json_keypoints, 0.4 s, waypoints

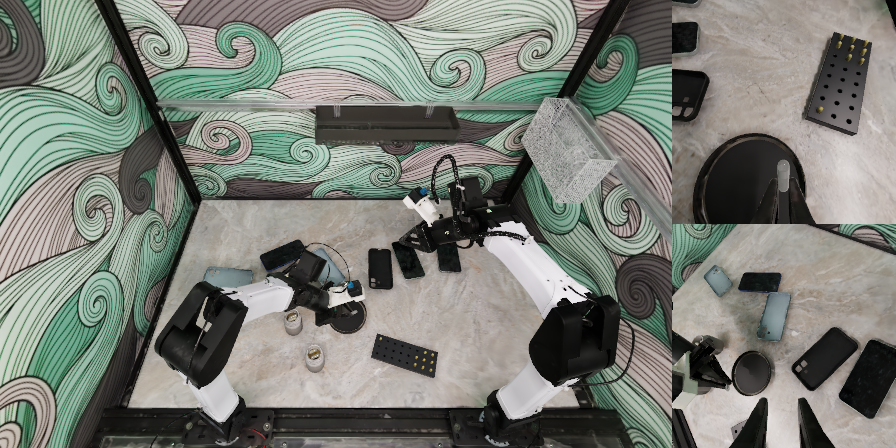R 380 -117 240, 32 65 -69, 68 -66 -31, 22. L 255 28 77, 0 -73 -69, -100 -5 4, 9. Camera -135 62 908, 64 0 -77, 0 -100 0
{"right": {"points": [341.9, -195.1, 322.5, 365.7, -102.8, 246.5, 394.4, -130.8, 233.2]}, "left": {"points": [254.9, 115.5, 159.6, 240.7, 27.3, 78.0, 270.2, 28.7, 76.8]}}

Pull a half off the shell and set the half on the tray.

{"right": {"points": [318.9, -143.4, 300.3, 329.7, -53.6, 218.7, 360.3, -79.1, 205.5]}, "left": {"points": [243.2, 122.1, 173.7, 262.2, 18.6, 114.6, 287.5, 26.5, 115.0]}}
